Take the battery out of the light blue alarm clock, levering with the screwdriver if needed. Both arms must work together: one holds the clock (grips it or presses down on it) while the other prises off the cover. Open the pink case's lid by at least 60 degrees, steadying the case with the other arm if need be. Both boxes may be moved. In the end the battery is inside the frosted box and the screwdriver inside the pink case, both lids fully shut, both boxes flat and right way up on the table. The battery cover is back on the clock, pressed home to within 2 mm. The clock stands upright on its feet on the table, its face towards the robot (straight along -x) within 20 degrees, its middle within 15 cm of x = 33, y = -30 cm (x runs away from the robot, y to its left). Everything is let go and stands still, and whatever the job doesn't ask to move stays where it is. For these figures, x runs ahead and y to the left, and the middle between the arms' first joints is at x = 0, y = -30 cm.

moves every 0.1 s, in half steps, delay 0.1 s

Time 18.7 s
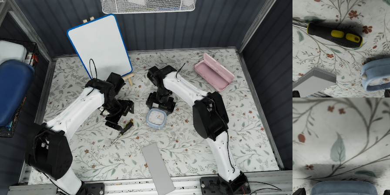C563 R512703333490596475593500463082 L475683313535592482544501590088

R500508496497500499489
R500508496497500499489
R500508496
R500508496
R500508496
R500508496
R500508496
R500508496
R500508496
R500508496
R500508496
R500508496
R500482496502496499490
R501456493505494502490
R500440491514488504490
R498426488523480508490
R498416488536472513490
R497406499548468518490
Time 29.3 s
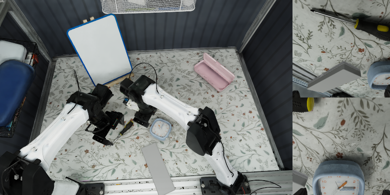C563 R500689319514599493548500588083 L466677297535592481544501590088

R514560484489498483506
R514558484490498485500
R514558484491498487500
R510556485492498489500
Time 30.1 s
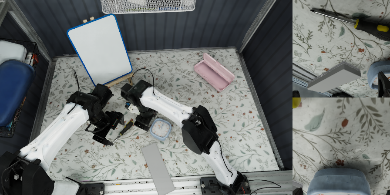C563 R502696317518598490548500588088 L466677297535592481544501590088

R507536492496498493500
R505530493496498493500
R507528492494498494500
R506526490494498492500
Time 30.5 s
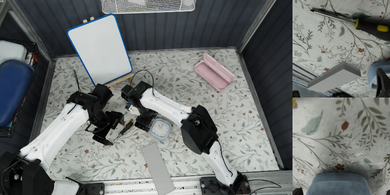C563 R502698317518598490548500588088 L466677297535592481544501590088

R508526489494498492500
R508524489494498492500
R507522492494498494500
R505518493497500495500
R504510495
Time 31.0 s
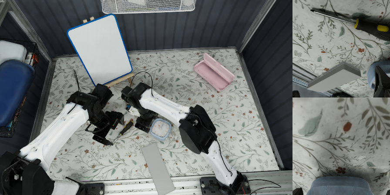C563 R503700316521597488548501588088 L466677297535592481544501590088

hold
hold
R497498504
hold
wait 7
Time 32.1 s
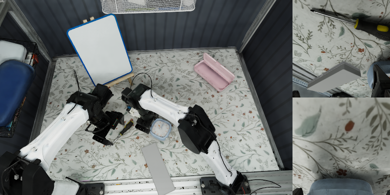C563 R503701316522597488548500588088 L466677297535592481544501590088

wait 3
R501504497497500499500
R503510494496500497500
R505512493495502496500
R508516489495502496500
R510516485493502495500
R515514485494502497500
R518514483495500496500
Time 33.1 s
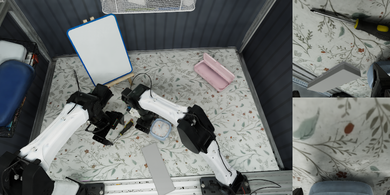C563 R504702316522597487549500587088 L466677297535592481544501590088

R518512483495500496500
R511502490
R504494495
R504494495
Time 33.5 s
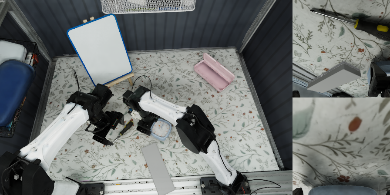C563 R505704314524596485549501587088 L466677297535592481544501590088

R504494495
R506494494
R504494495498500501482
R504492495500500500482
R502490499501500502485
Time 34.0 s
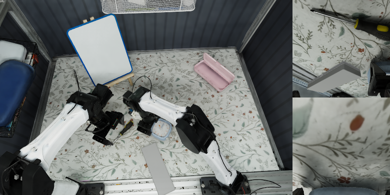C563 R506705314525596485549501587086 L466677297535592481544501590088

R502490499501500502485
R502490499501500502485
R500490500
R500490500
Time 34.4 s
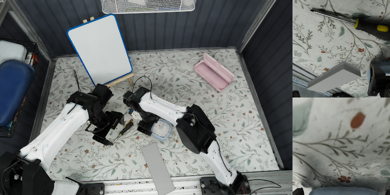C563 R506705314525596485549501587086 L466677297535592481544501590088

R498490501
R500492500
R500496500
hold
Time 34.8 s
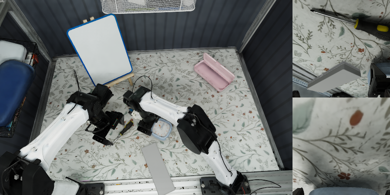C563 R506704314524596486549501587086 L466677297535592481544501590088

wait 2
R500474500501500502490
R501448502503500505490
R502432504508500516490
R499422507514500527490
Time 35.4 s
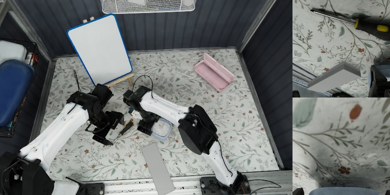C563 R506700314522597487549500587086 L466677297535592481544501590088

R497432508517500536490
R495450512520498542490
R490468519522498545490
R481474524525496548490
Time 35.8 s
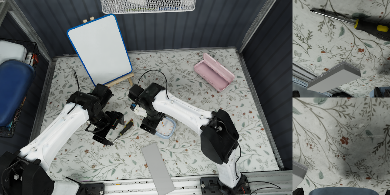C563 R509688312505600496549501587086 L466677297535592481544501590088

R473472530527496551490
R468466533529494555490
R467464536530496557490
R463464538533494557490
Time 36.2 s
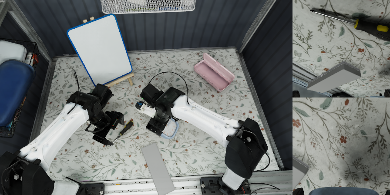C563 R510683312484599506549502587086 L466677297535592481544501590088

R461464538533494557490
R460460539534494559490
R459458542535494558490
R459454542536494560490
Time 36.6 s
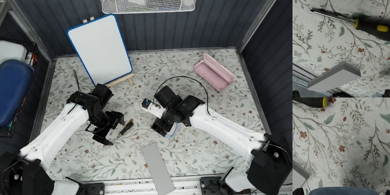C563 R511680313463591517549504587086 L466677297535592481544501590088

R457450543537494562490
R457446543539494561490
R458442545540494563490
R458438545543494563490
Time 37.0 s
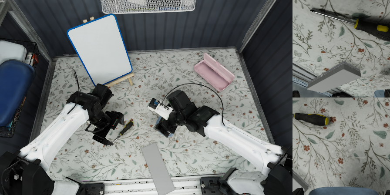C563 R510678315444578527548505588086 L466677297535592481544501590088

R460436544543494563490
R462434543543494563490
R462436540541494560490
R464440539539496556490
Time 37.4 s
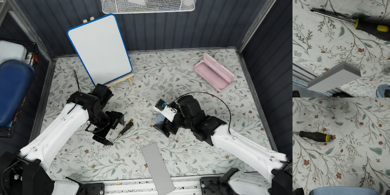C563 R510678317429561535547505588086 L466677297535592481544501590088

R467452536534496548490
R469462532529496539490
R473480530525496530490
R476496526518496522490
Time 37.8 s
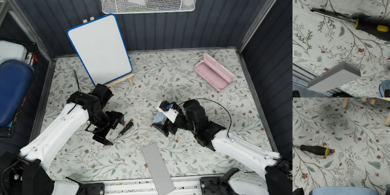C563 R508678318421548539546504589086 L466677297535592481544501590088

R480502522517498518490
R482500521516498517490
R483496523516498517490
R483494523515498515490
